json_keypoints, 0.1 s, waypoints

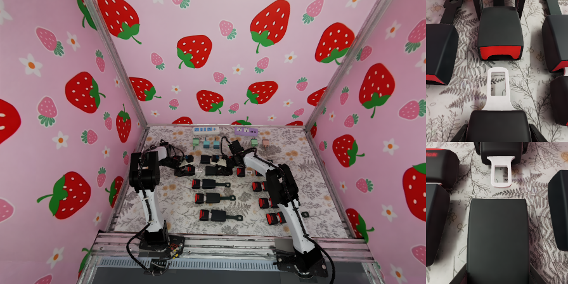R 393 101 18, -13 73 -67, 99 15 -2, 47. L 374 251 24, 11 -75 -66, -99 -13 -1, 53. Camera -108 49 903, 62 9 -78, 13 -99 -1
{"right": {"points": [409.1, 12.8, 98.1, 360.4, 95.6, 18.8, 426.2, 105.9, 17.2]}, "left": {"points": [361.1, 340.4, 102.7, 337.8, 246.0, 23.5, 409.7, 255.8, 24.0]}}

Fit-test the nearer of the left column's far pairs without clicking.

{"right": {"points": [409.7, 10.7, 96.4, 367.0, 93.5, 15.8, 422.4, 101.6, 14.2]}, "left": {"points": [361.1, 344.1, 102.2, 342.2, 254.9, 18.5, 401.9, 262.9, 18.2]}}
